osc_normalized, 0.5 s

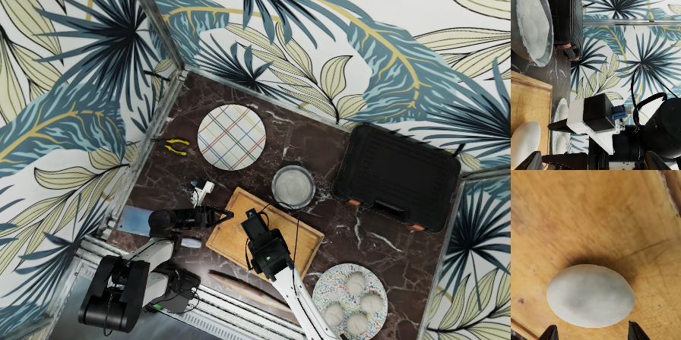R 247 62 83, -1 0 -100, 78 -62 0, 46. L 279 204 152, 47 -88 0, 1 0 100, 74. Camera 331 141 909, 14 6 -99, 42 -91 0

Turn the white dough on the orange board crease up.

[-0.001, 0.001, -0.114, -0.001, 0.001, -0.008, -0.98, 0.000, 0.000, 0.000, 0.000, 0.000, 0.000, -0.64]
